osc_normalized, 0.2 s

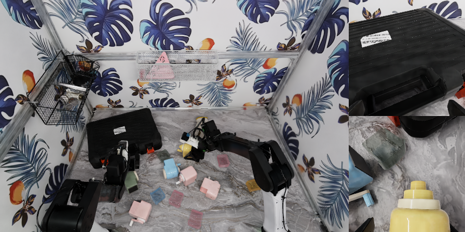R 407 -23 48, 17 68 -72, 96 -26 -2, 71. L 385 277 83, 93 0 -38, -3 -100 -7, 92. Camera -96 56 872, 67 -1 -74, -2 -100 0

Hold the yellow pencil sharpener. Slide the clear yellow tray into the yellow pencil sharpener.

[-0.067, -0.125, 0.105, -0.009, 0.013, -0.037, -0.54, 0.004, -0.038, 0.140, 0.015, 0.009, -0.082, -1.00]
